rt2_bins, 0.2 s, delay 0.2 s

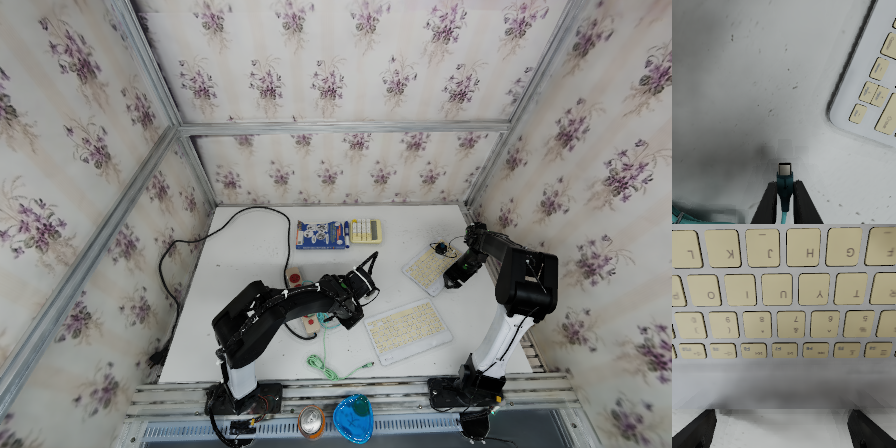R 355 -388 18, 5 6 -100, 62 -78 -1, 90. L 216 9 38, 14 -18 -97, -80 -60 -1, 9. Camera -131 71 892, 65 -3 -76, -3 -100 1

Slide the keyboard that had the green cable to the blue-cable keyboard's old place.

0 129 128 128 128 128 128 0 128 128 128 128 128 128 255
